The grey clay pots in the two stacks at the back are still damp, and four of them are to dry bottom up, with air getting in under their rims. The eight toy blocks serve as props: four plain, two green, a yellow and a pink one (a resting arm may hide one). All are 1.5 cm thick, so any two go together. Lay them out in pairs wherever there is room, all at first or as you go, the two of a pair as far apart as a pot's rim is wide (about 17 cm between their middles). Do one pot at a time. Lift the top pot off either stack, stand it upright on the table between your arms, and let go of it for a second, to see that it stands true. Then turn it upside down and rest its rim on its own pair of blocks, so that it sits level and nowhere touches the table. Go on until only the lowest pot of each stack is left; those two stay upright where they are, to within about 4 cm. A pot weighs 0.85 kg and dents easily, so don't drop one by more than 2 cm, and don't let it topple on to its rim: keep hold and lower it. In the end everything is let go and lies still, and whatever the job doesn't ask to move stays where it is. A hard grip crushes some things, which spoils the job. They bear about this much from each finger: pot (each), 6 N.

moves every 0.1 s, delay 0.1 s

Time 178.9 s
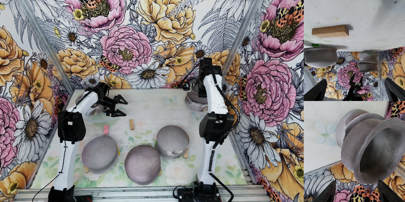C549 R578658406529588538506459591067 L462690398584554499501501600094

R499497499
hold
hold
hold
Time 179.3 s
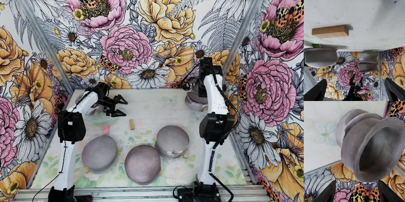C549 R578657406529588538506459591067 L462690398584554499501501600094

R502511504497500501500
R505522508495501503500
R507533512494501503500
R509548514491501503500
R510556511489501502500
R509556510489501502500
